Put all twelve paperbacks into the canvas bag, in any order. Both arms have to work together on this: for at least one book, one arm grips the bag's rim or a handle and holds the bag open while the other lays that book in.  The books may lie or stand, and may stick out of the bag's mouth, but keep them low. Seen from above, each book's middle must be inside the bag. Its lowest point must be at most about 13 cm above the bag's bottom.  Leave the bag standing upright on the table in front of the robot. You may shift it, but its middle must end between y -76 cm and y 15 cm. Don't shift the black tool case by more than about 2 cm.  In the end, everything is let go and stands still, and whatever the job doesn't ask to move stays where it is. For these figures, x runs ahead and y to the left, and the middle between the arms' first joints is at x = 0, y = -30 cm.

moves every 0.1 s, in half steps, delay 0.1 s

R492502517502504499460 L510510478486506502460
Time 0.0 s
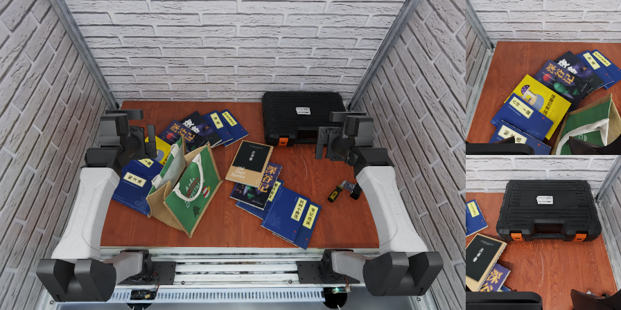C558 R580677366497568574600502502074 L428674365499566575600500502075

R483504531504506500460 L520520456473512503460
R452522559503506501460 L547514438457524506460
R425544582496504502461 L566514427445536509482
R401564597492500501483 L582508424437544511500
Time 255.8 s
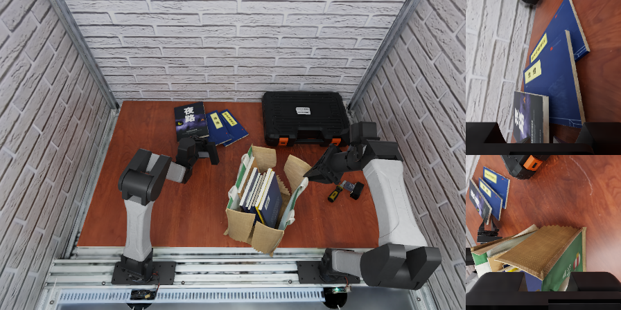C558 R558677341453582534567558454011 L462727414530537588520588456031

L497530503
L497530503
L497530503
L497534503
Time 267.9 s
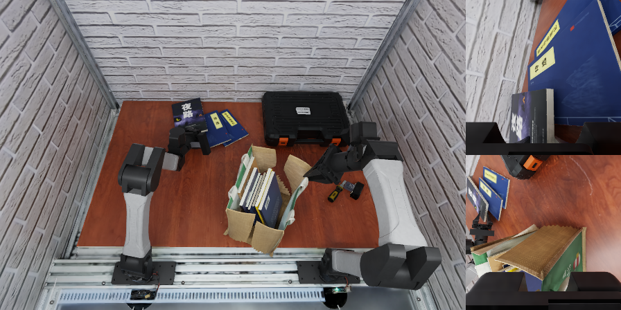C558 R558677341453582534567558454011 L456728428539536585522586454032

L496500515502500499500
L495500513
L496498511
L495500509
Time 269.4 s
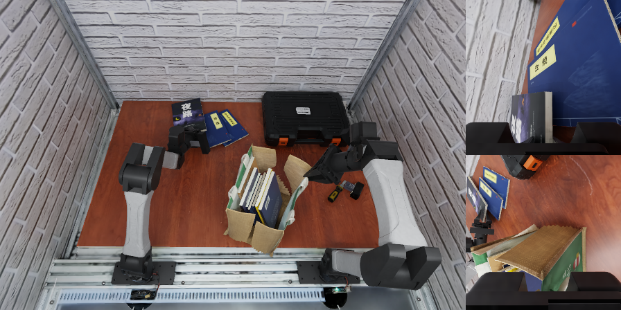C558 R558677341453582534567558454011 L456729429539536585520586454021

L503426477490498498490
L508386474496498495490
L513362475501498493482
L513404475498500495485
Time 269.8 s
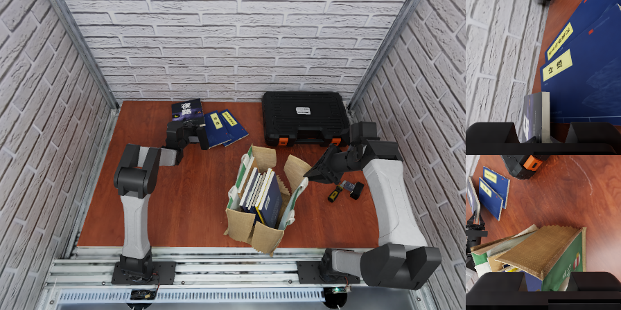C558 R558677341453582534567558454011 L455712429538532587520588458010

L513456475493500494489
L512496477489500496492
L513500481490502498492
L513500481490502498492
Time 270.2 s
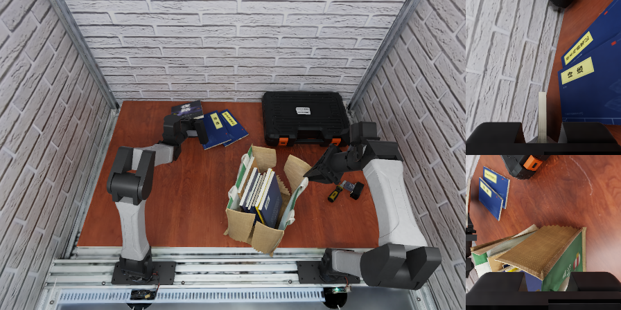C558 R558677341453582534567558454011 L455709429538532587521588458009

L513500481490502498492
L509500481492500497492
L510500483492500497492
L508504488494500496492
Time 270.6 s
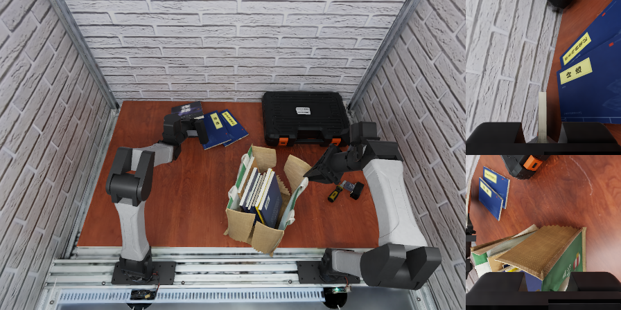C558 R558677341453582534567558454011 L455708428538534586521587456009

L507506490
L504508494
L504508494
L503508497
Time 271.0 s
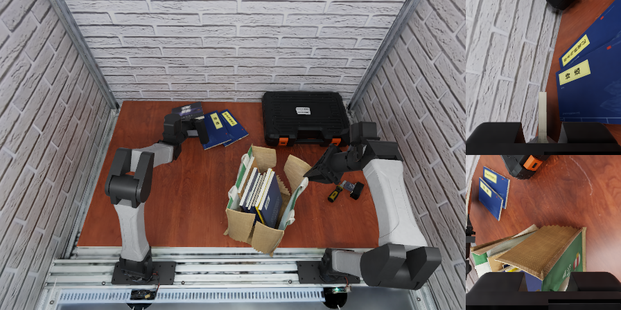C558 R558677341453582534567558454011 L455708427538535586522587455009

L504508498
L502506499
L502506499
L502506499
L502506499
L502506499
L502506499
L502506499
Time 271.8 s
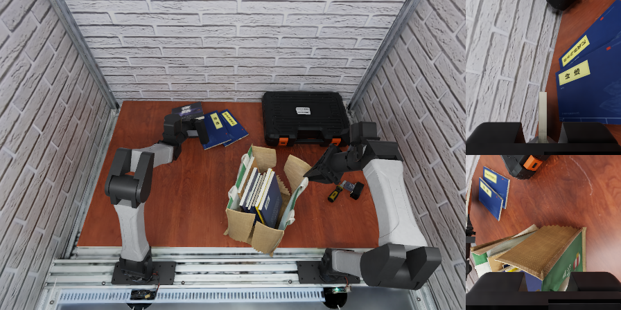C558 R558677341453582534567558454011 L456708427538535586523587455009

L502506499
L502506499
L502506499
L502506499
L505504482490498493492
L510502467480494485492
L524468437475488474492
L536434414469486466491
L546402396469482459491
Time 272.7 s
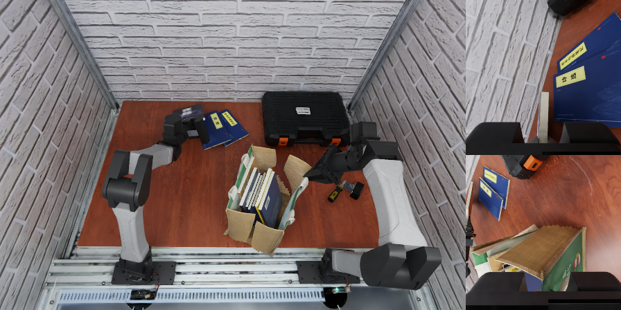C558 R558677341453582534567558454011 L460703417540539583535577447010

L547380394472480456490
L543370395474478457491
L538362398479476459492
L532346409487474462492
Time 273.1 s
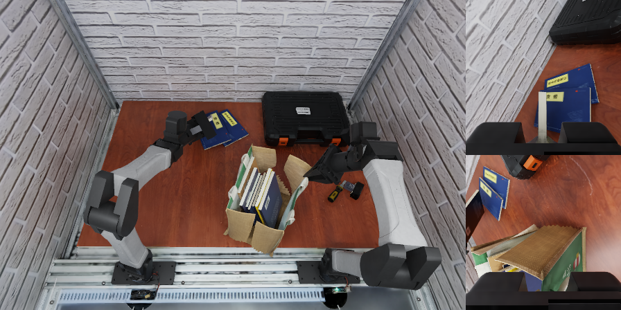C558 R558677341453582534567558454011 L471689398544547576554554436009

L530320419496472462492
L529296428503468462492
L529276432511468460492
L527268433514468459492
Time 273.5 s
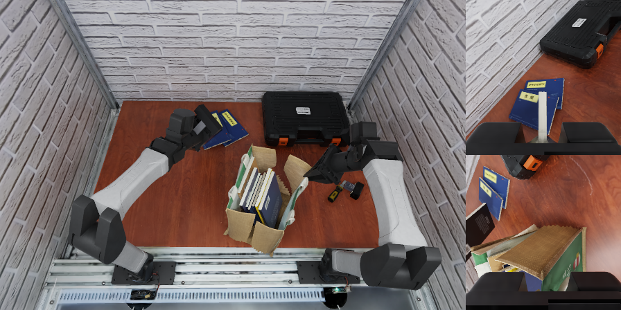C558 R558677341453582534567558454011 L479675383545551574568534435009

L522274431514466459492
L518284428513466459492
L518294426511466460492
L512300429513466459492
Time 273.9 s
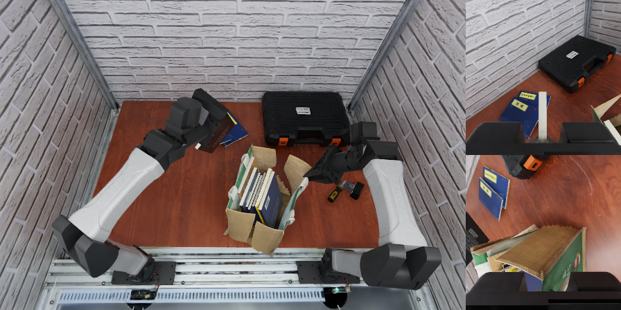C558 R558677341453582534567558454011 L490646367546545576581513443009

L508304435514466459492
L514328439518464461492
L521358440517464464492
L533402422515466469492
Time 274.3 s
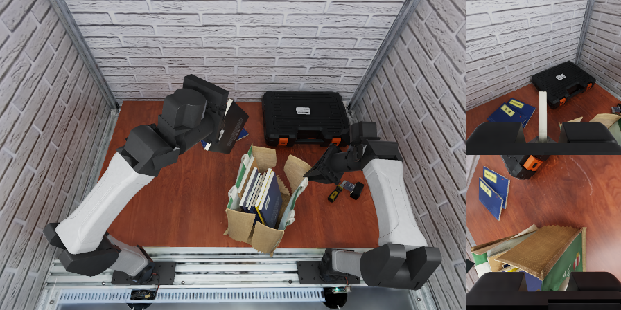C558 R558677341453582534567558454011 L497626354547537580586498450009

L538428409516466471492
L543444395515468474492
L544444393516468471492
L546444396513472470492
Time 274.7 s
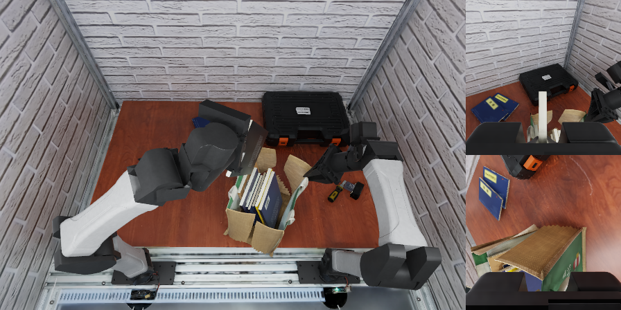C558 R558677341453582534567558454011 L510626330548536580587492451009

L549442404515474469492
L540436432513480470492
L531432456511486471492
L506432495513486475492
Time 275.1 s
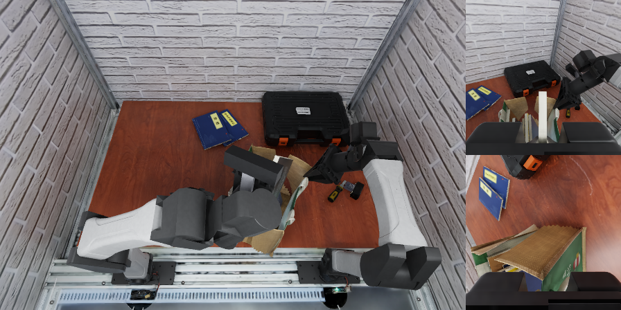C558 R558677341453582534567558454011 L523627309552535578585486450009

L486432522514482478492
L478434529515482480492
L480434529515484480492
L483434525513486481492
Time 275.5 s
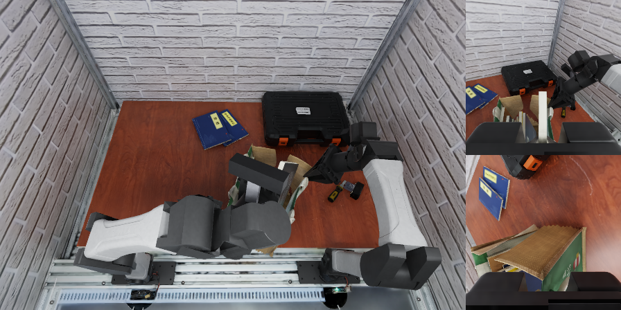C558 R558677341453582534567558454011 L523626309550534580586485452009

L483434525513488481492
L486438524513490481492
L491454519511490486492
L493466514509494490492
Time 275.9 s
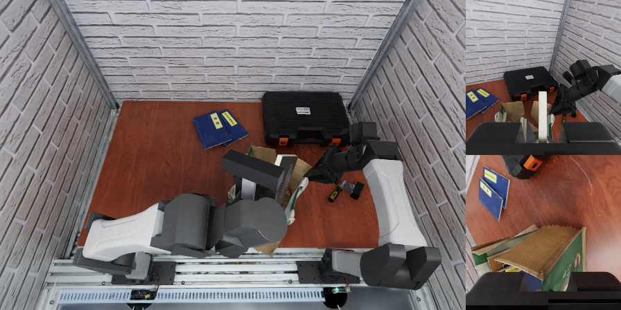C558 R558677341453582534567558454011 L522621311549528583587483454009

L495474509505496491492
L495480504500498491492
L496486502499500494492
L497492499
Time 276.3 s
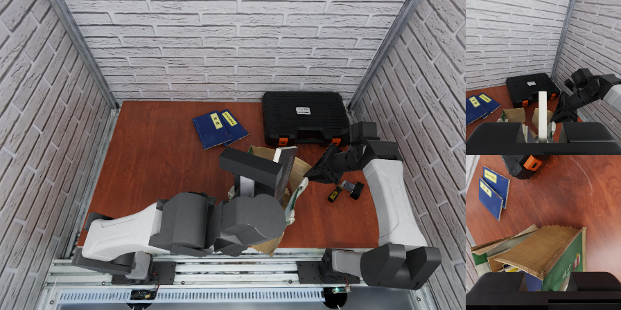C558 R558677341453582534567558454011 L521618312548524584588481456009

hold
L501502497
L503504497
L503506497
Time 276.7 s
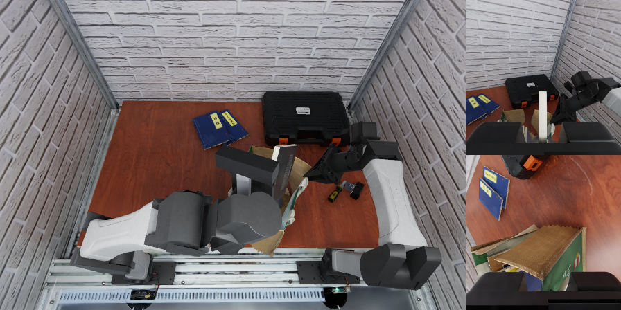C558 R558677341453582534567558454011 L521617313548524584588481456009

L503506497
L503506497
L503506497
L503506497
L503506497
L504506498
L502506499
L502506499
L512522497492506501492
L522538495484510503492
L528564505476512506492
L531582515472510510492
L530588517473508512492
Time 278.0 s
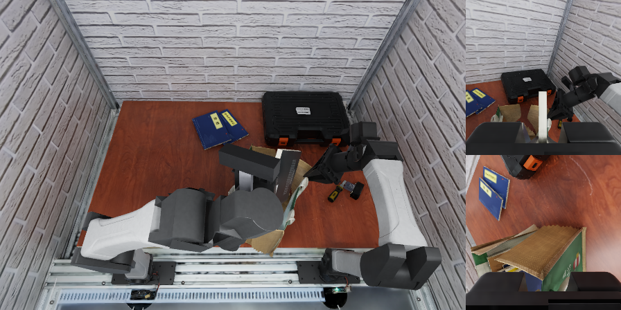C558 R558677341453582534567558454011 L524625314550534580587478455009

L531588517470508511492
L535590515467508510492
L537594519467508510492
L539606520467508515492
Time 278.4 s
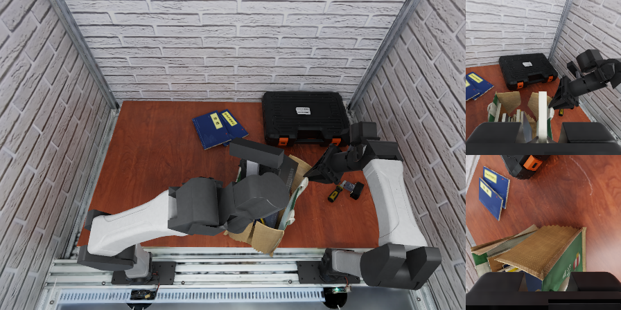C558 R558677341453582534567558454011 L526634318550544574586475457009

L544614520465508515492
L547606516466508513492
L545604517465508511492
L543602518467508510492
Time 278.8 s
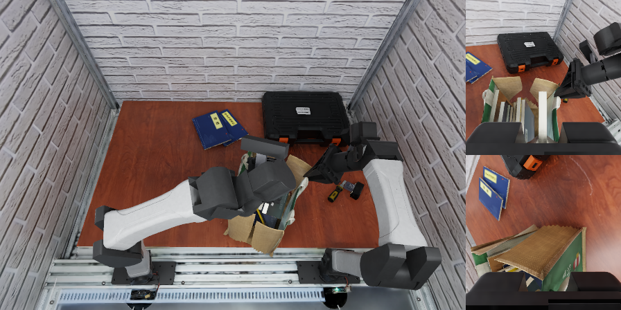C558 R558677341453582534567558454011 L529648322547559566588475459009

L540592517473508508492
L540594521475508507492
L541596523476506506492
L536578521480506504492
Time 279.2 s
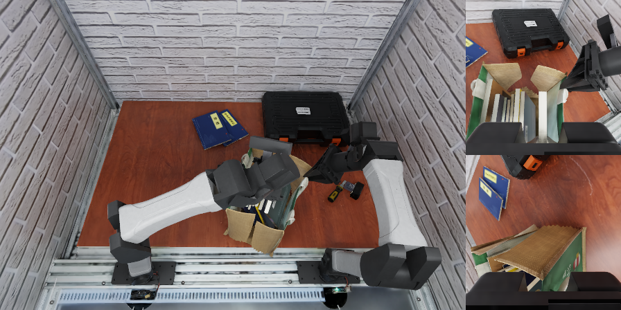C558 R558677341453582534567558454011 L532661326545569557589475461009

L532578523482506504492
L528576523482506504492
L526568519486506502492
L525566517486506504492
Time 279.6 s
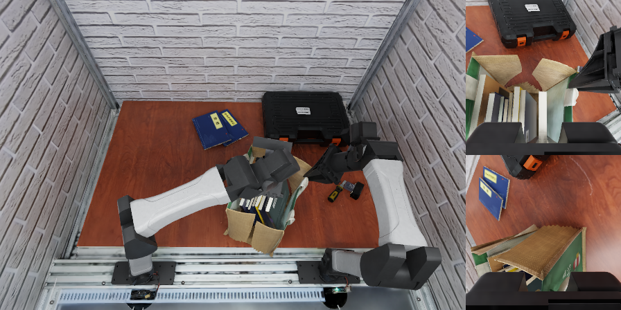C558 R558677341453582534567558454011 L533670330543574552589474463009

L522562514488506503492
L518556512489506505492
L516552511491504504492
L515548509491504504492
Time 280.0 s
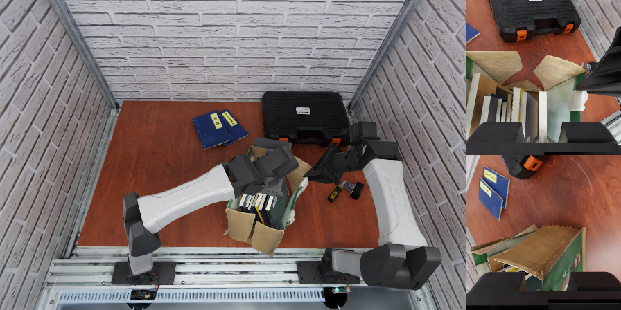C558 R558677341453582534567558454011 L534675332542576549589473464009

L511542506493504503492
L508540508494504505492
L506542508494502507492
L504544509492502508492
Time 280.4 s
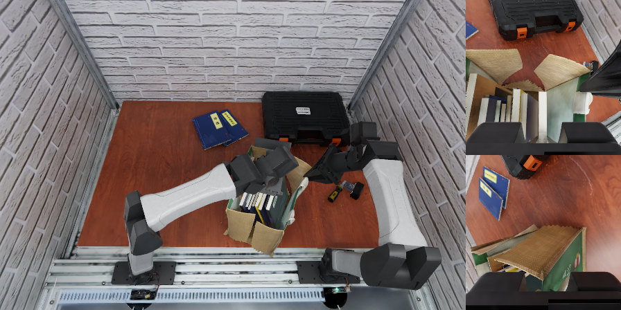C558 R558677341453582534567558454011 L535677333542577548589473464009

L503546507492502508492
L502542505492502508492
L503538503494502507492
L505532502494504507492
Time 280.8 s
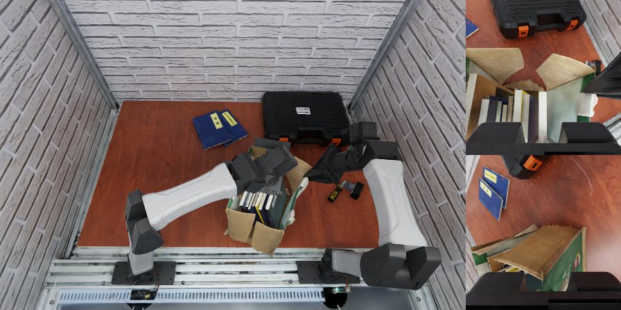C558 R558677341453582534567558454011 L534679334541578548590473465009

L505532502494504507492
L505532502494504507492
L503526503496502506492
L503514501
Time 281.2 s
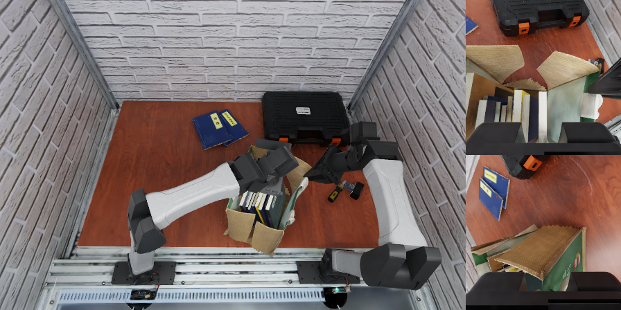C558 R558677341453582534567558454011 L535683334540580545590475465009

hold
hold
hold
L500498500500500500515
L499498498500500500515
